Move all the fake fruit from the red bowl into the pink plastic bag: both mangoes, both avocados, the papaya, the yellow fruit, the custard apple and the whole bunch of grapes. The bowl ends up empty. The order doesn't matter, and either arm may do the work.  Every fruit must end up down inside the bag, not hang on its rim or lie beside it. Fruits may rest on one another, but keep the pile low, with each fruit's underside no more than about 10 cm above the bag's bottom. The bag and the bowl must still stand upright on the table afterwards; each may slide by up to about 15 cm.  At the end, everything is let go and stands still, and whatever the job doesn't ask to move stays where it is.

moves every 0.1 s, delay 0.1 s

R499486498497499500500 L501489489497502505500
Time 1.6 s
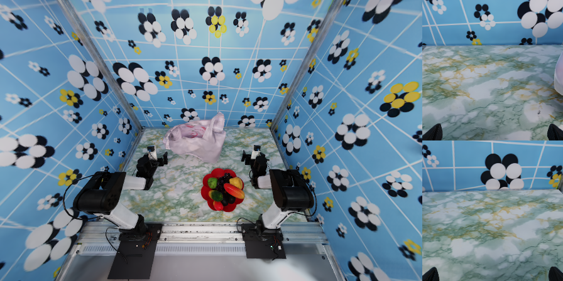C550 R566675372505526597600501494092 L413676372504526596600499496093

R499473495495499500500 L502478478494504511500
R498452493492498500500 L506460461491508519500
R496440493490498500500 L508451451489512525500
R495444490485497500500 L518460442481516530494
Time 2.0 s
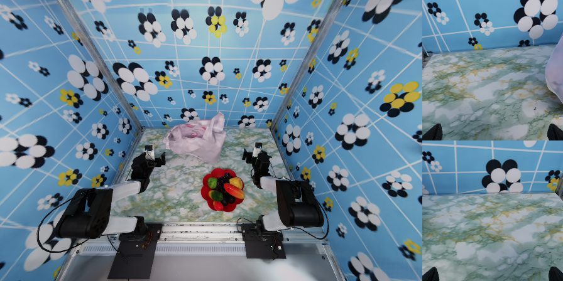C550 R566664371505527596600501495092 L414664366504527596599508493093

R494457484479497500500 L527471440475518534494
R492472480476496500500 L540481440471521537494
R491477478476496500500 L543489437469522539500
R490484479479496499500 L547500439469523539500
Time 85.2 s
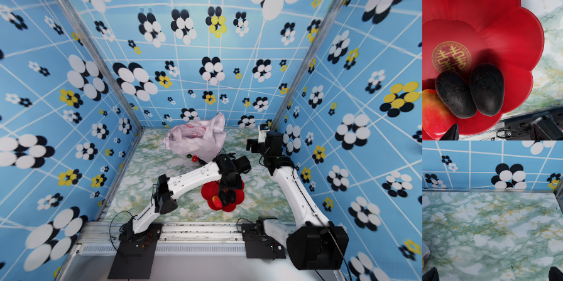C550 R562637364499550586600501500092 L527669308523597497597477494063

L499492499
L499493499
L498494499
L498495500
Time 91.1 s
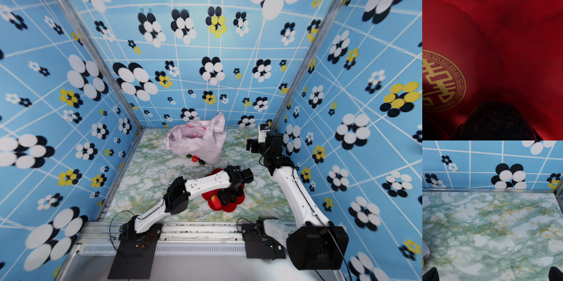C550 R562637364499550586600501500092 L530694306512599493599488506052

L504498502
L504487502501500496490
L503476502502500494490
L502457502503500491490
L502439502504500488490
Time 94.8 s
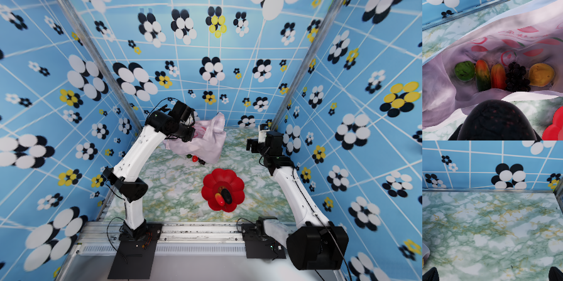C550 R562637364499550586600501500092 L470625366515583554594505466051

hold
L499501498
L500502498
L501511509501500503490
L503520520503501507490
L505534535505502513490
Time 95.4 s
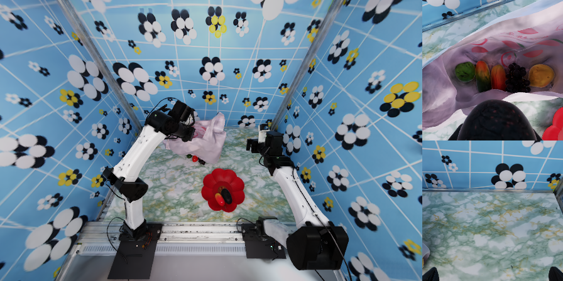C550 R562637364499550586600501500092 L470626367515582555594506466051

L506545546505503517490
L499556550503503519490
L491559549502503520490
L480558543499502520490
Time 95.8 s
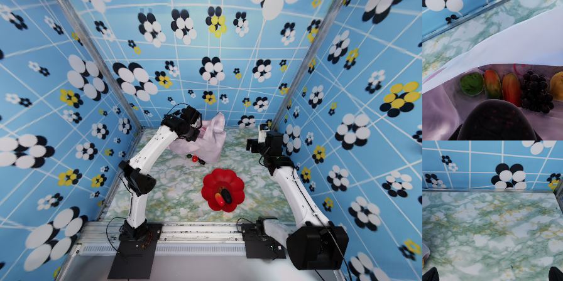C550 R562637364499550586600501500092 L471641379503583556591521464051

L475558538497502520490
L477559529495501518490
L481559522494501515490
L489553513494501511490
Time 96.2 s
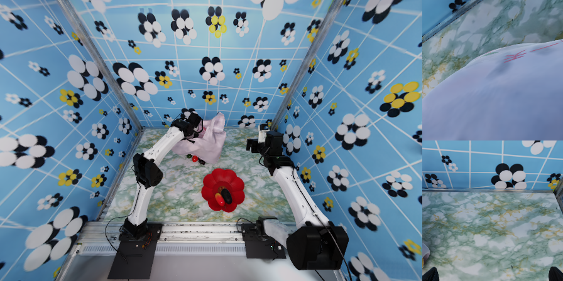C550 R562637364499550586600501500092 L464661391488585552585536462051

L494550506494501507490
L497542502495500505490
L498536500496500504490
L499523500498500502490
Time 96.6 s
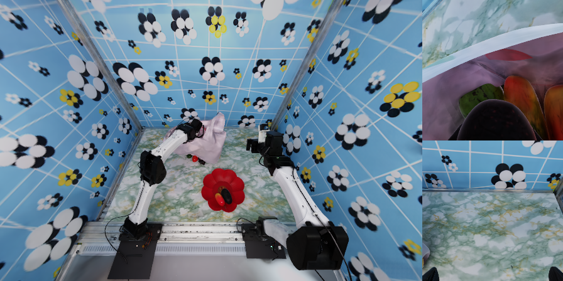C550 R562637364499550586600501500092 L462675393482587546582539459051

L498514499
L498508499
L498506499
L498506498
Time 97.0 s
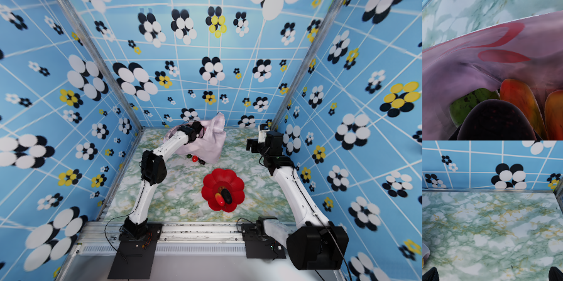C550 R562637364499550586600501500092 L462679393482587546582539459051

L498506498
L498505498
L498503498
L498503498
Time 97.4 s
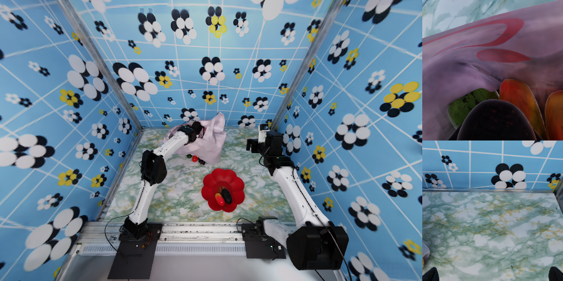C550 R562637364499550586600501500092 L462680393481587546582539459051

L499501499
L500497501
L500497501
L501497501
L501497501
L501497501
L501497501
L501497501
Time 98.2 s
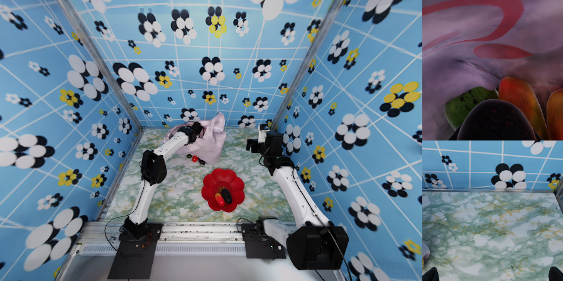C550 R562637364499550586600501500092 L462681393480587545582540458051

L500498500
hold
hold
hold
L500501499499500501518
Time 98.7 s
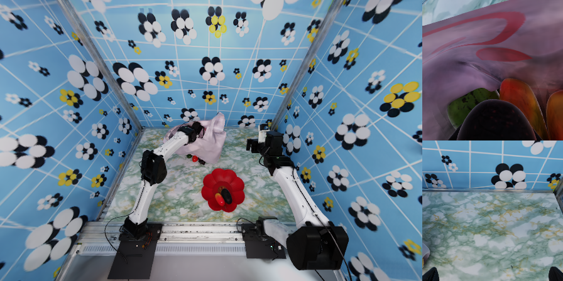C550 R562637364499550586600501500092 L462680393481587546582540459051

L500501499499500500518
L500500499499500500517
L500502499
L500502500
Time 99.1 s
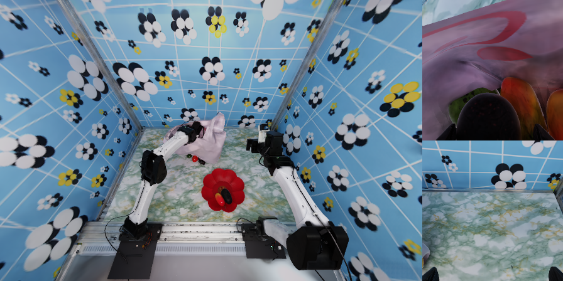C550 R562637364499550586600501500092 L462680393480587545582540459068

hold
L501491501501500500500
L501480500503500499500
L503460497505501497500
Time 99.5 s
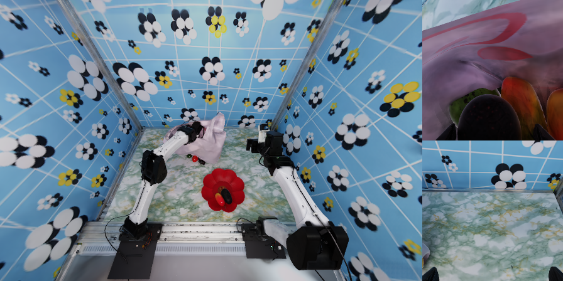C550 R562637364499550586600501500092 L462679393480587545582540459068

L505445494508501495500
L513423485511501490500
L521405478514501484500
L531395467516500478500
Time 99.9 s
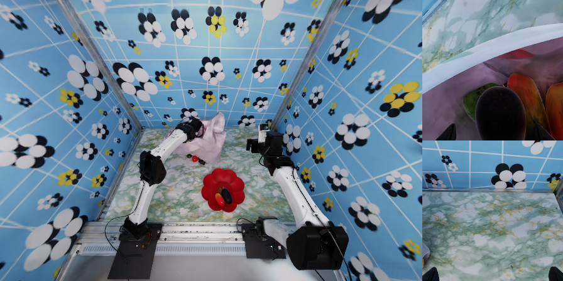C550 R562637364499550586600501500092 L462669392482586548583540460068

L538397458515499473500
L539410446509495468500
L537423439504491465500
L531445427492485464492
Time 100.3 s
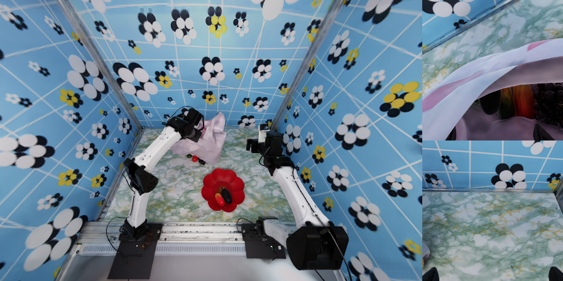C550 R562637364499550586600501500092 L472641381501580560590525466068

L527461417482481463492
L526488412472478469492
L526510410465476475500
L530529415464478483495
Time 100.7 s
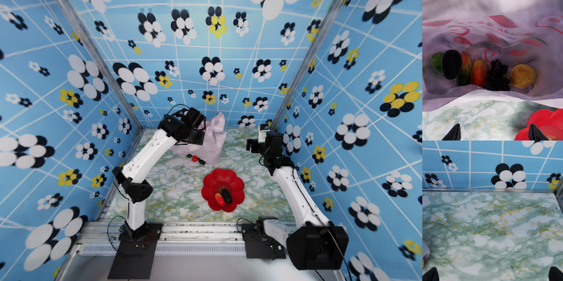C550 R562637364499550586600501500092 L482631359516585550598493480059

L534540420465479490500
L536548426467480495500
L537550432468481498500
L538556436468481501495
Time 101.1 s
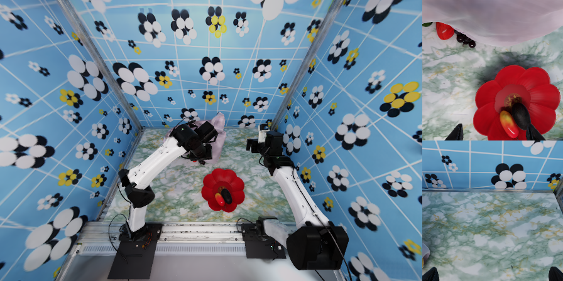C550 R562637364499550586600501500092 L493641336518595525598481501056

L538559438468482504495
L535553441471483505500
L531546444474484505500
L524533454479486504500
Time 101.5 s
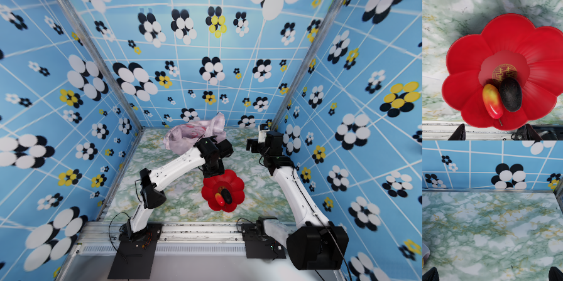C550 R562637364499550586600501500092 L505660320512599500598488519051

L518523463482488503500
L510511475488491501500
L504503484492494500500
L500498488495496500500
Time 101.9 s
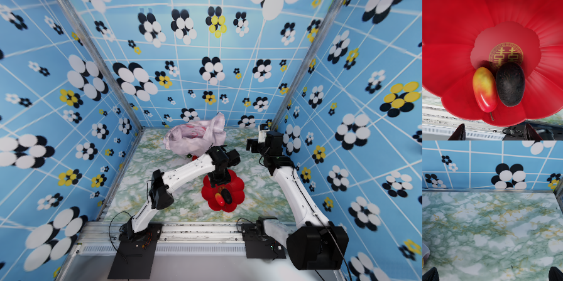C550 R562637364499550586600501500092 L511668312509599488596495529051

L500498489496498500500
L499499490496499500500
L499498490496499500500
L499499491497499500500
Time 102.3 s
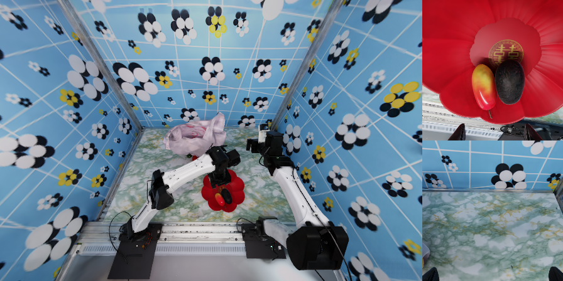C550 R562637364499550586600501500092 L511668311510599487595495531051

L498498493
L498498495
L499495499
L499494500
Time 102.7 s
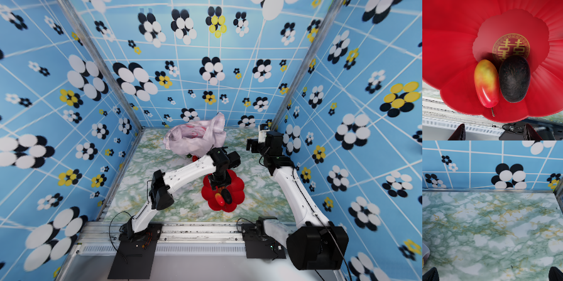C550 R562637364499550586600501500092 L511669309508598484595498532051

L500493501
L500494501
L500497501
hold
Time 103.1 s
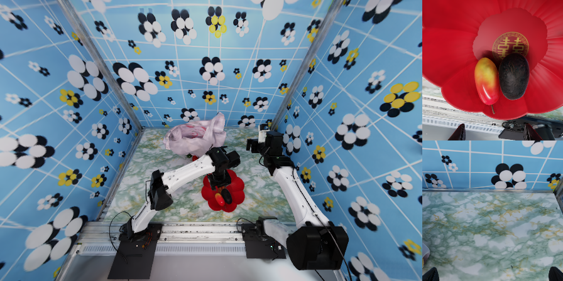C550 R562637364499550586600501500092 L511668309509598484595496532051

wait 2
L512505500504497500500
L524511500508494500500
L534521499511493500500
L538534501512491501500
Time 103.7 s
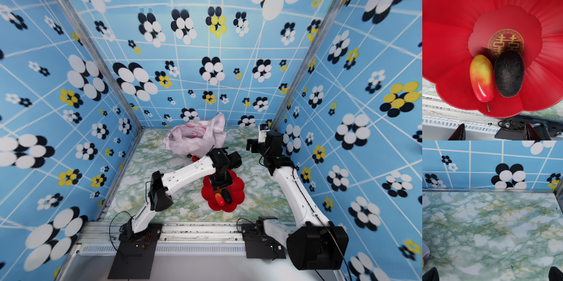C550 R562637364499550586600501500092 L514667307512599488594493534051

L527547504508492504500
L517552508505493505500
L508551509503495506500
L505550508502497506500
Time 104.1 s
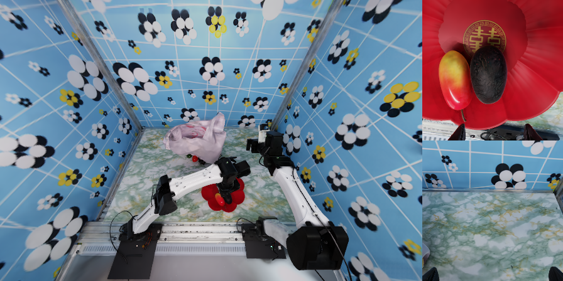C550 R562637364499550586600501500092 L522674305512599495592490538051

L504551507501498507500
L503553505501499507500
L501550504500500507500
L500547503500500507500
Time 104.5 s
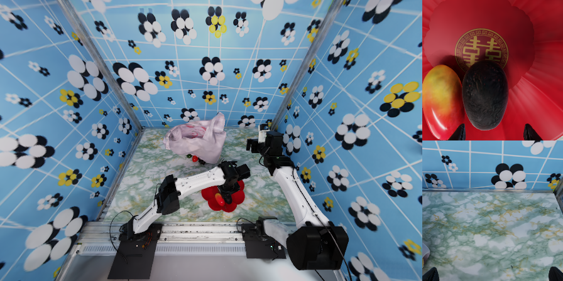C550 R562637364499550586600501500092 L523684306510599495591493540051

L500536503501500505500
L499529502501500505500
L498525502501500505500
L500523503501500504500
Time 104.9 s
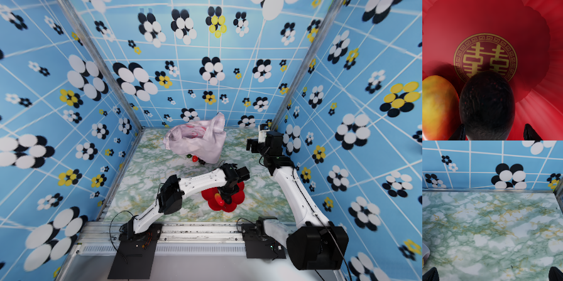C550 R562637364499550586600501500092 L522689306507600494592496540051

L500523503501500504500
L500523503501500504500
L500522503501500504500
L501521504501500503500
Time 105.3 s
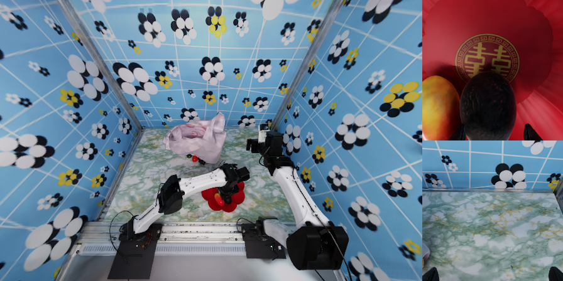C550 R562637364499550586600501500092 L522689305506600494592497540051

L503520505
L504518505
L501509503
L500509502
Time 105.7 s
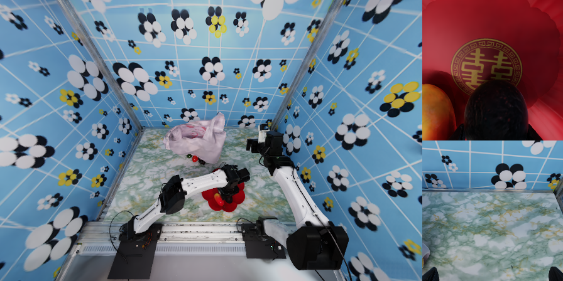C550 R562637364499550586600501500092 L522692306505600494592498540052

L499509502
L500508502
L500508502
L500507502
L500507502
L499507502
L500506502
L500506502
L500506502501500501460
L500506502501500501460
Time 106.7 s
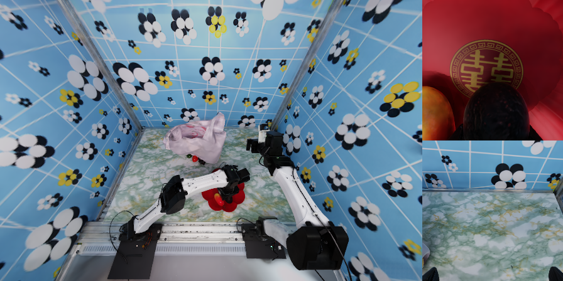C550 R562637364499550586600501500092 L522693306505600494592498540050

L500505502501500501460
L500505502501500501460
L500505502501500501460
L500505502501500501460
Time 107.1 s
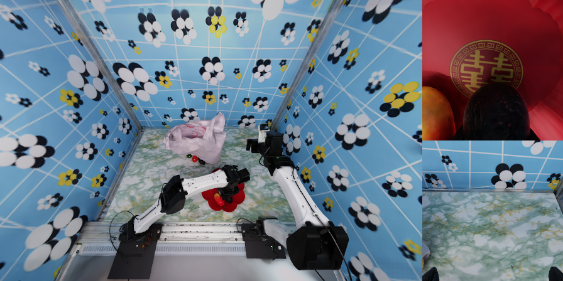C550 R562637364499550586600501500092 L522693306505600494592498540048

L499495502501500499490
L499485503502500498490
L499467503503500496490
L499448503504500493490
L495427506506500491490
L491408508507501488490
L474399516509505490490
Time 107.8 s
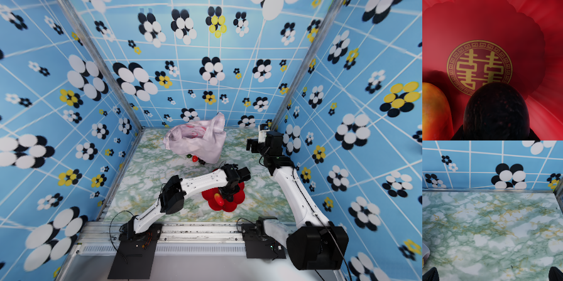C550 R562637364499550586600501500092 L524688307508600498592494540048

L458401523512509493490
L440414533514513498490
L429425539516516502490
L424435538517518505490
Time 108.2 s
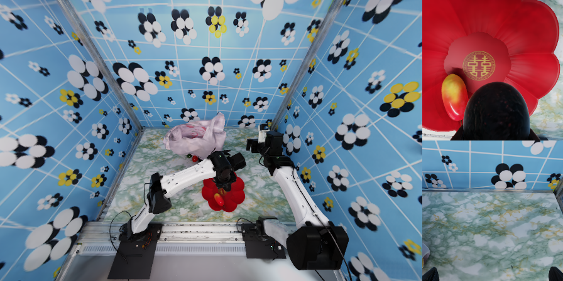C550 R562637364499550586600501500092 L516664316517598509593481533048

L425439536517520507490
L427440535518521507490
L428439535518522508490
L427439535518522509490
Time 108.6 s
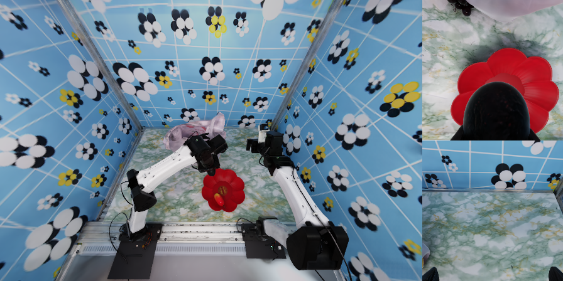C550 R562637364499550586600501500092 L496649331514596522597482517048

L428439535518522509490
L436441540520523509490
L443442544522524509490
L456450545522523509490
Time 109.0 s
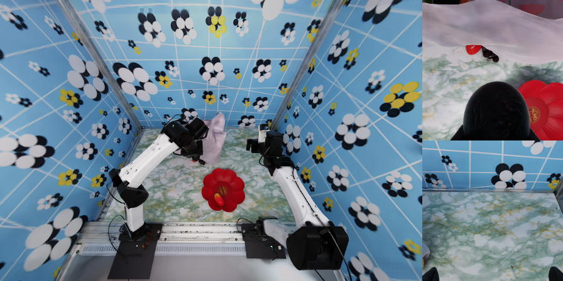C550 R562637364499550586600501500092 L477638348511593535599489499048

L468456544521523508490
L482465537519520506490
L491474532516517505490
L496482519511512503490
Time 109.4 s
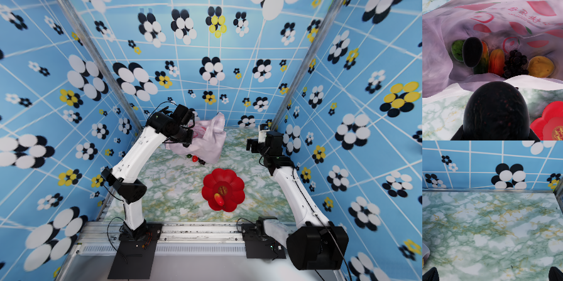C550 R562637364499550586600501500092 L467629362511587548598498481048

L499483510508508501490
L499481503506505499490
L498481500505504499490
L498481499505503498490
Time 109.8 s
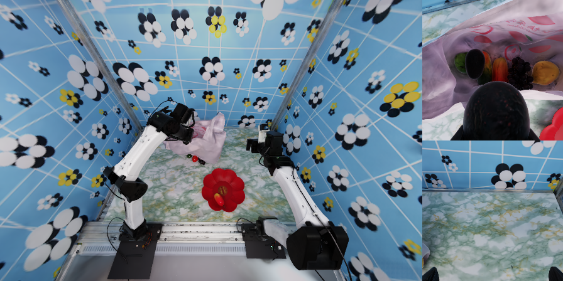C550 R562637364499550586600501500092 L468630366512585551597502475048

L497482498504502498490
L497483498504502498490
L497484497503501498490
L497489496
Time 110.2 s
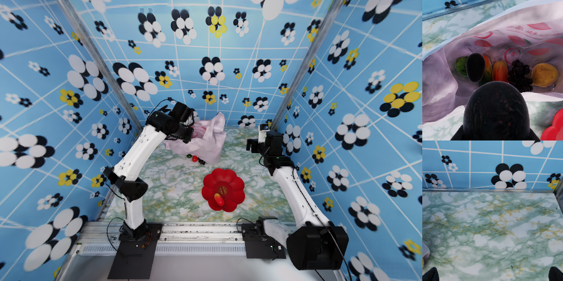C550 R562637364499550586600501500092 L468628367513584553596503473048

L498492495
L498495495
L499496496
L499499497
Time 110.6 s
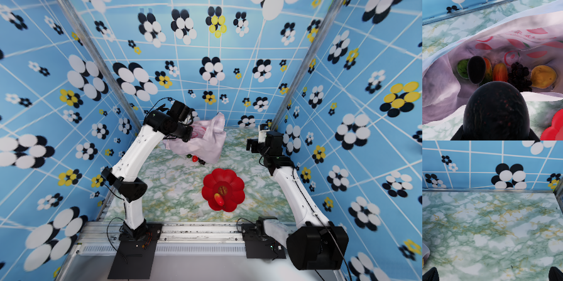C550 R562637364499550586600501500092 L467625366514583554596502473048

L500500498
L500502499
L500502499
hold
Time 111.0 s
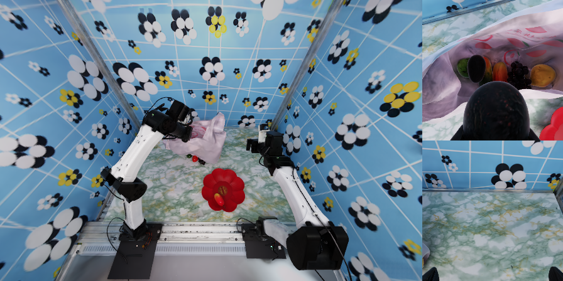C550 R562637364499550586600501500092 L467625366514583554596502472048

hold
L508508508499501495490
L516515517498502491490
L527523529497503485490
L537529539497504481490
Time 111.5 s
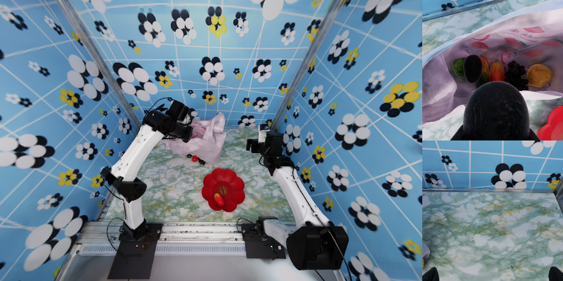C550 R562637364499550586600501500092 L468626367518583552596497471048

L548543544493505478490
L557555545490505476490
L562562530486505478490
L564560515484505480490
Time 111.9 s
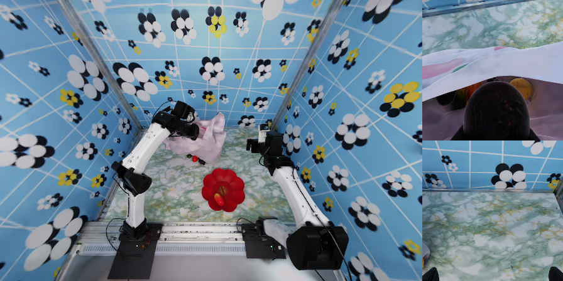C550 R562637364499550586600501500092 L478636378535581546592478469048

L563558500482505483490
L563558490480505486490
L555562487481505490490
L544565488482504493490
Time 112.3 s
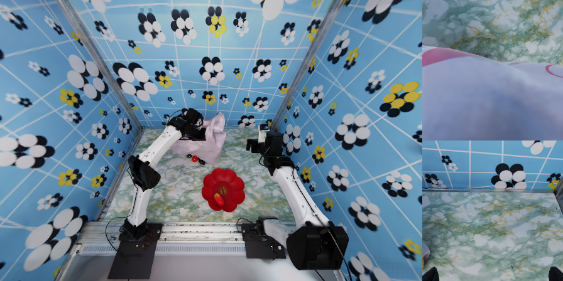C550 R562637364499550586600501500092 L493651378548582531587460471048

L528561494487502497490
L518560498489501499490
L512554501492500501490
L510548502494500501490
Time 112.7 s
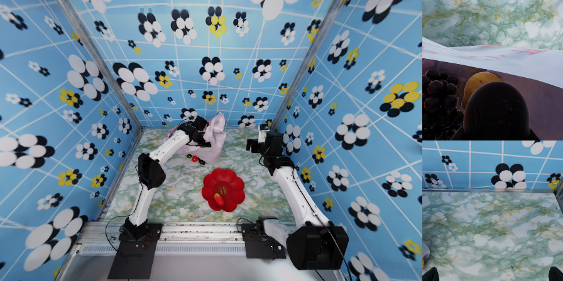C550 R562637364499550586600501500092 L500665375551584520585455474048

L509537501495500501490
L508528500496500500490
L508523500497500500490
L508522499497500500490
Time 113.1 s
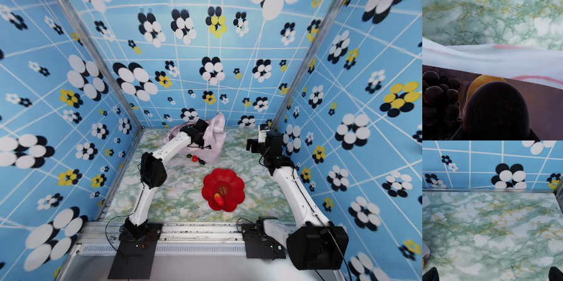C550 R562637364499550586600501500092 L500670376550584518585455475048

L507522498496500500490
L506522498496500500490
L506520497496501501490
L504516497497501501490
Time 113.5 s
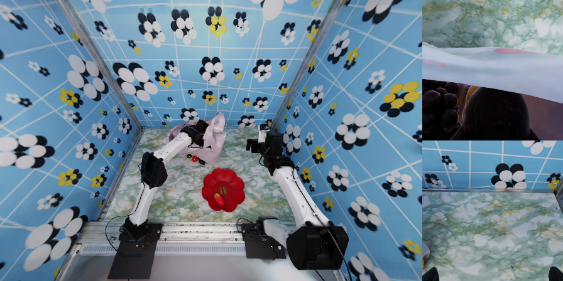C550 R562637364499550586600501500092 L501673376551584518585454475048

L503508498
hold
hold
hold
